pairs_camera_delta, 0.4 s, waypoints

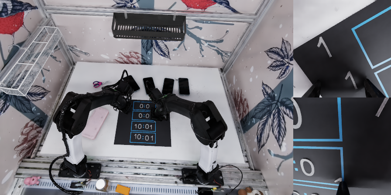R 56 132 941, -18 48 86, 98 17 11, 0. L -135 69 978, 11 34 93, 86 43 -26, 64. Camera 872, 2 -55 -83

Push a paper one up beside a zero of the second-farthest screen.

R: position x=-13 y=-13 z=+18 rotation rx=+0.0 ry=-0.7 rz=-2.0 | L: position x=-9 y=+26 z=+11 rotation rx=-3.8 ry=-2.2 rz=+1.4 grip=+1
